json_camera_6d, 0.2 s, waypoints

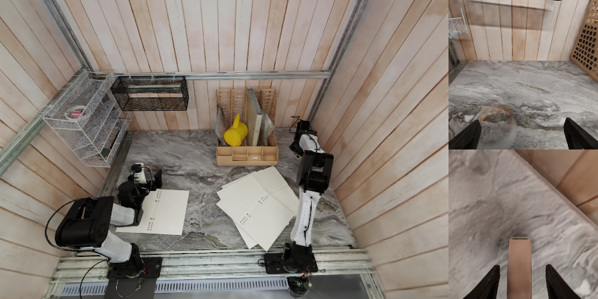R 430 17 1076, 35 31 88, 70 54 -47, 51. L -350 106 916, 8 -65 76, 99 0 -11, 93. Camera 879, -1 -64 -77
{"right": {"position": [0.430, 0.017, 1.076], "rotation": [0.619, -0.785, 0.029, 0.702, 0.537, -0.468], "gripper": 0.051}, "left": {"position": [-0.350, 0.106, 0.916], "rotation": [-0.068, -0.764, -0.642, 0.994, 0.002, -0.107], "gripper": 0.093}}

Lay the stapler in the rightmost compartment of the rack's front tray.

{"right": {"position": [0.432, 0.020, 1.089], "rotation": [0.612, -0.791, 0.011, 0.706, 0.541, -0.457], "gripper": 0.050}, "left": {"position": [-0.350, 0.105, 0.916], "rotation": [-0.067, -0.764, -0.642, 0.994, 0.002, -0.107], "gripper": 0.093}}
